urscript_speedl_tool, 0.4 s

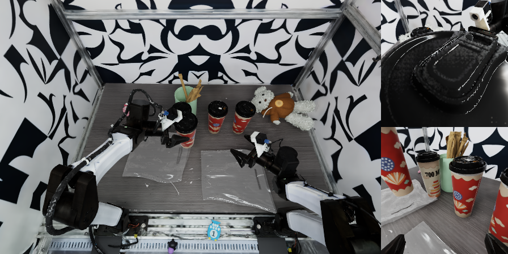R 202 712 372, -72 16 68, 69 6 72, 89. L -22 643 398, 94 31 16, 16 3 -99, 77. Camera 854, 0 84 54, 100 0 0

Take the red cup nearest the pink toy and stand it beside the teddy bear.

speedl(in_tool([0.036, -0.065, 0.024, 0.36, 0.13, -0.06]), a=5) # right
rq_move(0) # right
speedl(in_tool([0.046, 0.037, 0.091, -0.37, -0.01, 0.13]), a=5) # left
rq_move(38) # left
